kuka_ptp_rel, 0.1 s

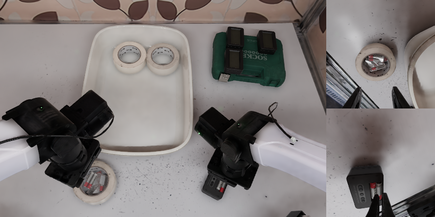R joints 39 83 47 -62 2 70, 153 -194 54, -8 -11 -99, -52 -84 14, 3. L joints -42 79 61 -71 -2 -106, 169 159 124, 2 2 -100, 90 -44 1, 46. Camera 0 2 729, 47 -5 -88, -4 -100 4

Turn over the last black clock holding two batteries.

R: PTP_REL {A1 -0.99, A2 -2.00, A3 1.24, A4 -1.73, A5 -0.35, A6 0.80}
R: GRIP(17.8)
L: PTP_REL {A1 -4.00, A2 3.04, A3 2.32, A4 1.55, A5 -0.69, A6 3.96}
L: GRIP(54.7)
